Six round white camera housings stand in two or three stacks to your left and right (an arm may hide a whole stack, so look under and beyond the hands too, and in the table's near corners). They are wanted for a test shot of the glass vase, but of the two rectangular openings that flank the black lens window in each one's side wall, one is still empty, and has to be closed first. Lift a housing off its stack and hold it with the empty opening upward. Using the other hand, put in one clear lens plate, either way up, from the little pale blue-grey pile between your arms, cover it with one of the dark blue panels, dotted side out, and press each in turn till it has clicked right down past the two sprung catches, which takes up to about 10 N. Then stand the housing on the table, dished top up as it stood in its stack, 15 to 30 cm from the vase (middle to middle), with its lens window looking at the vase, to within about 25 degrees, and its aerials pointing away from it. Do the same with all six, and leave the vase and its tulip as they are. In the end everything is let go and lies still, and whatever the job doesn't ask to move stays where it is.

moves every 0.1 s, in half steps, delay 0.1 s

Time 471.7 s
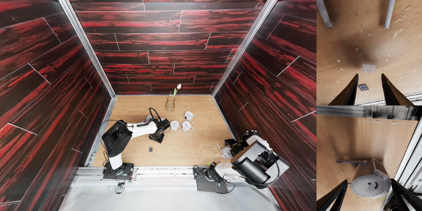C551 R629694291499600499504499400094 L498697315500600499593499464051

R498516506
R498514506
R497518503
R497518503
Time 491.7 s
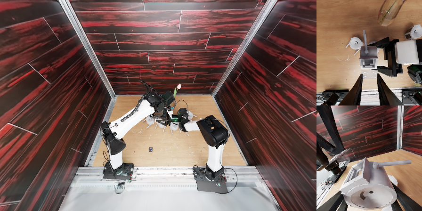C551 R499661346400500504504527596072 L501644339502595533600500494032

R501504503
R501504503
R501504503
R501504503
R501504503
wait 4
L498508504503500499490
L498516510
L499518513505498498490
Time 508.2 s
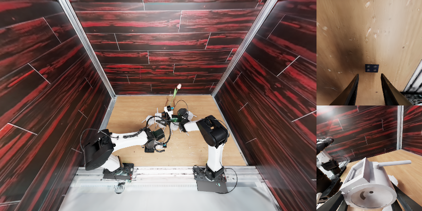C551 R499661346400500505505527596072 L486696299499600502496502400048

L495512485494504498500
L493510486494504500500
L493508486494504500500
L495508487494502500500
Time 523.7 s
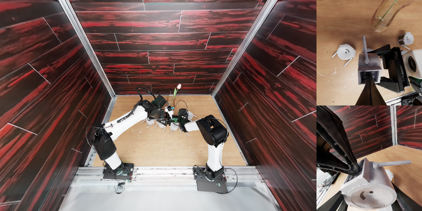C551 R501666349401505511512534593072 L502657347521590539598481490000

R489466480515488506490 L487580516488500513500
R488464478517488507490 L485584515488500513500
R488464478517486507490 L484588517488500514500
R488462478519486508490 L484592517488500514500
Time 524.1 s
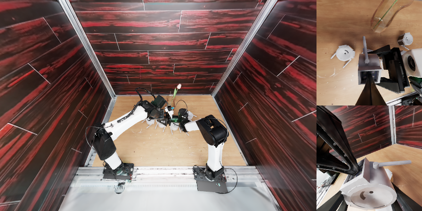C551 R501667350401506512514536592072 L502658347522589540598480490000

R486458475520484510490 L484590517488500514500
R486456475520484510490 L483588515487498516500
R485454472520484510490 L482586512485498515500
R485452472521484511490 L480584511471500518500
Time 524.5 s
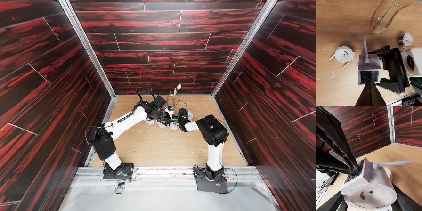C551 R502668350401507513515537592072 L503658348523589540597480489000

R485452472521484511490 L481586510458502519500
R484452472521482511490 L482584508444506520500
R483452467522480509490 L478586500440508521500
R480452464522478509490 L476584495451506519500
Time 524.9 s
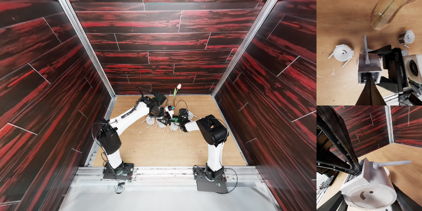C551 R502668351401507515517537591072 L503659350522594525597479490000

R480452464522478509490 L476584495465504518500
R480450464524478510490 L476582495475502518500
R482448465526478511490 L478580495479502520500
R485450468524480510490 L480580501482502518500
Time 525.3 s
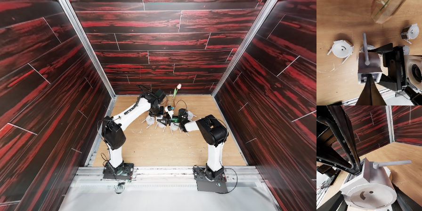C551 R501668350401507513515538591072 L502659348522596517597479491000

R487450473523482512490 L483580504482502517500
R488450476523484512490 L484580507484502517500
R488450476524484510490 L484582507484502517500
R490450477524486510490 L484582507484502517500
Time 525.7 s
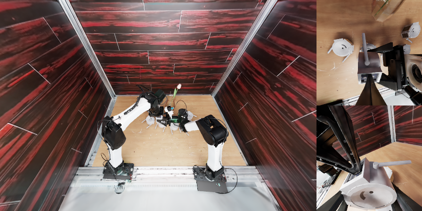C551 R501668349401507512514538591072 L502659348522596516597479491000

R489450478523486512490 L485582509484502517500
R489450478523486512490 L486556498484502517500
R489450478523486512490 L485532489485502515500
R492454482522488509490 L485510483487502516500
R495462485517490507490 L487496479489502515500
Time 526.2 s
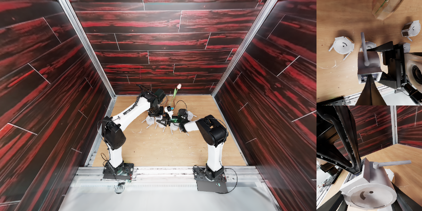C551 R500666348400504508509533594072 L501656345521597514598481491000

R499472493511494505490 L491494485501498518500
R501484503 L494494493513492521500
R502496512 L493494501523488522500
R502504516494508498490 L493490506529486525500
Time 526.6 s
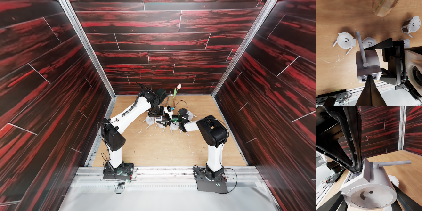C551 R499660344400499501501524597072 L501651341515597518599486491000

R503514519489510495490 L493486506531486524500
R503526519485512494490 L494484504532486522500
R503534519483512493490 L485484494519494516500
R505538519481512492490 L475480481506502511500
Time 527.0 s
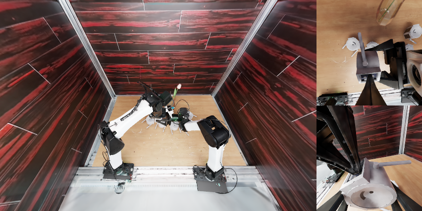C551 R498656344400497500499520598072 L501647340504594533600498493000

R536546523473520482490 L459490473495510507500
R568552528464530472490 L447498465491516507500
R593558527456536465490 L435518458485522509500
R611562539453544461490 L426542455479526513500
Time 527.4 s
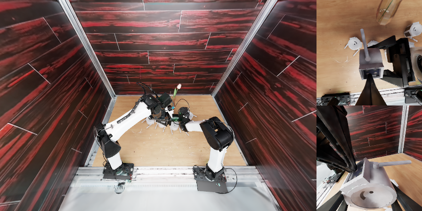C551 R502655343400503505506523597072 L499646337508594533599496487000

R593566538459536468490 L433548462478520517500
R586584527453532466490 L447552472480522511540
R585604515444530462490 L458548476484526502540
R569602506446524467490 L464536481489522500536
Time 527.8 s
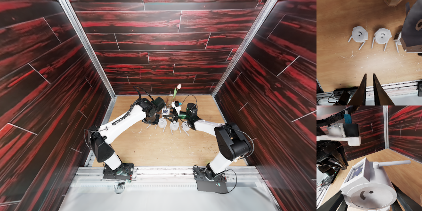C551 R515654350404515523526529592072 L488657331501598521598504479039

R580586511451528467490 L466534484490524498512
R585580513451528467490 L469538485490528498506
R572572510456524471490 L472534489490524498500
R580570511456526471490 L469540485487526499500
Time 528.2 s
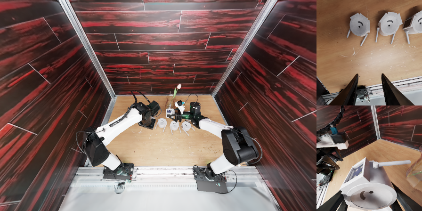C551 R526657355410529533542535584072 L481665327500599513595504469051

R585574509452528470490 L467544486488528497500
R572572504454522475490 L471536486490522498500
R580570505453526472490 L473534487490522498500
R585570504451526471490 L478532491493524497500
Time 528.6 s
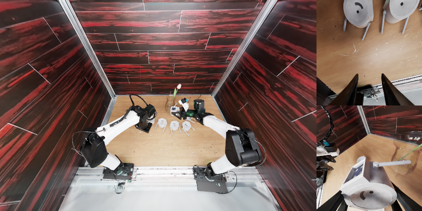C551 R535659359418542540555537575072 L475672325499600507592504460051

R570566498456522476490 L480526492493518497500
R579570502452524474490 L478526491493518497500
R582582501447528472490 L481524492493518495500
R571580496451522478490 L483520493495514496500
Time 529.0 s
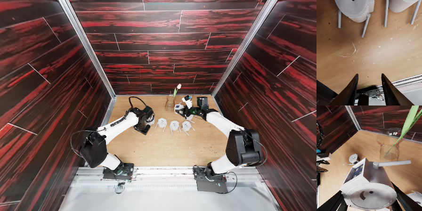C551 R545658364429553546568535564072 L471678323498600503588503453051

R577590501447526476490 L485516494494514498500
R582600501442528474490 L489514495495514496500
R569594496446524478490 L489510495495512496500
R577592497447526476490 L493506495497508497500
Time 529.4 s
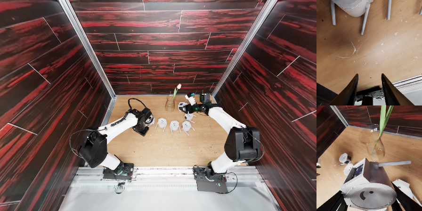C551 R554659370442565549579532552072 L469681322498600500586502448051

R581594497445530475490 L499500497499506497500
R568590493450524480490
R576592499446528478490 L499496497
R581596497443532477490 L499496497
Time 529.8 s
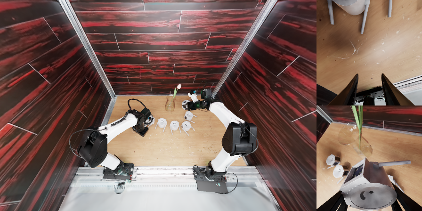C551 R563661375454574549587527540072 L469682322498600500585502447051

R568590493447528483490 L499496497
R575596492446530480490 L499496497
R579600491440534478490 L497498497
R567594489447528483490 L497498497
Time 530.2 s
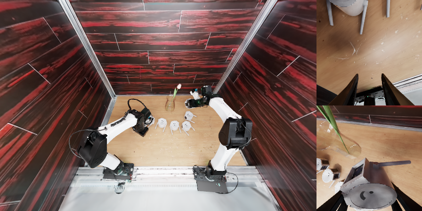C551 R571663382469583546594521527072 L469681322499600500584501446051

R574600489446532480490 L497500497
R580604485440534478490
R567596484445530482490
R570608483444532479490
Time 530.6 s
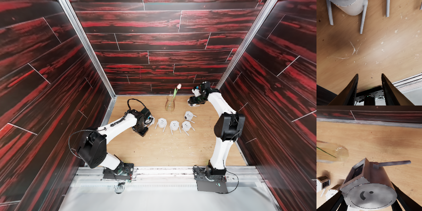C551 R579666391483589543598513513072 L469681322499600500584500446051

R573620476438536477490
R561610473445530482490
R552626458441526485490
R541634437437522489490
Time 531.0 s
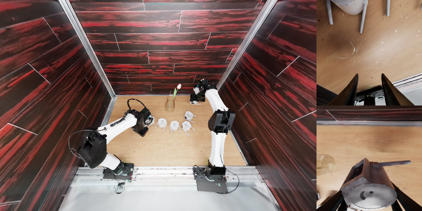C551 R585671396495593536600505501072 L469681322499600500584500446051

R536630443441520491490
R529618440447518493490
R523612434448514496490
R519602432449510498490
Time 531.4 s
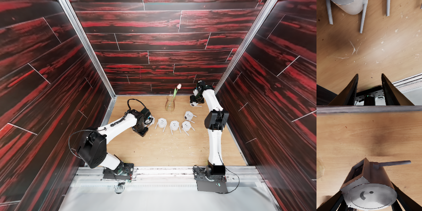C551 R588679397500596527600501495072 L469681322499600500584500446051

R517598438453508498490
R517600438452508500490
R517594431452508500490
R516592435457508500490
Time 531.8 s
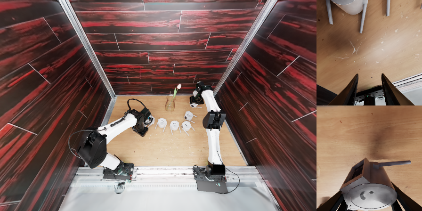C551 R588682397500597524600501494072 L469681322499600500584500446051

R515592431457506500490
R516592433460506499490
R515578441466506499490
R515566448470506499490
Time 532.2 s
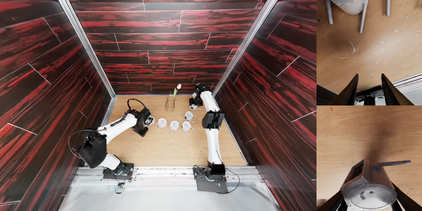C551 R588690395500599517600501494072 L469681322499600500584500446051

R516548450472506499490
R515536452475506498490
R514534450475506498490
R516534450474506500490
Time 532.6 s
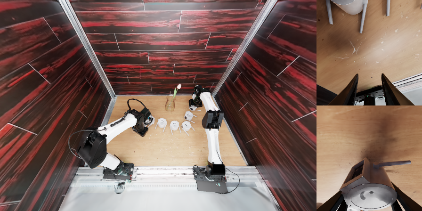C551 R588691395500599517600501494072 L469681322499600500584500446051

R515534448472506499490
R514530450474506500490
R514528456477506499490
R510526465481504499490
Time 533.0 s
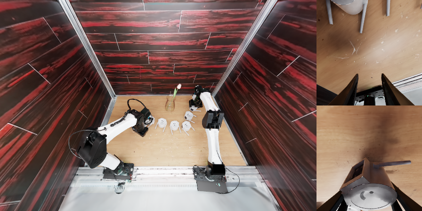C551 R589692392501599512600500492072 L469681322499600500584500446051

R504524474485502500490
R500524485489500500490
R497522490493500501490
R497518497
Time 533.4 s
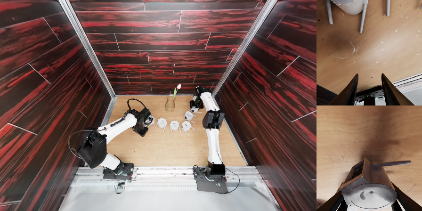C551 R590694389501600506600499491072 L469681322499600500584500446051

R497510501
R499504502
R498502504
R498500504
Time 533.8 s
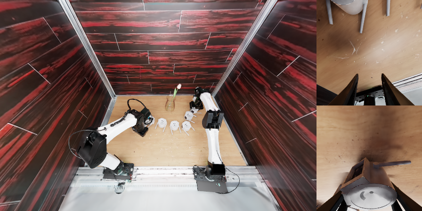C551 R590695389501600505600499491072 L469681322499600500584500446051

hold
R498498504
R498496504
R500496504
R499496502
R499496502
R499496502
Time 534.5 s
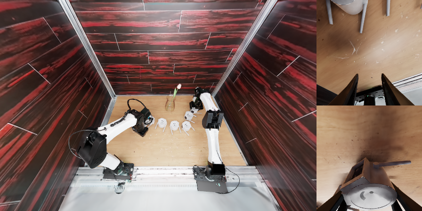C551 R590696389501600506600499491072 L469681322499600500584500446051

hold
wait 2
R500504500
R500510500
R500508500
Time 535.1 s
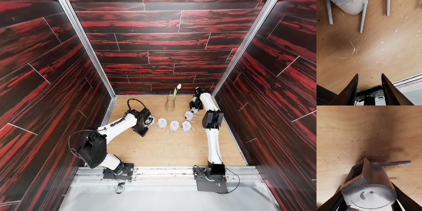C551 R590697389501600505600499491072 L469681322499600500584500446051

R499500502
R498498504503498499523
R501498503503498499523
R499498502503500499521
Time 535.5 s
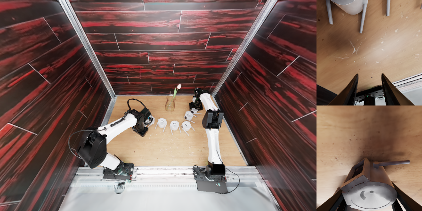C551 R590698389501600505600499491093 L469681322499600500584500446051

R499494502
R498488504
R498482506
R498452506511498500500
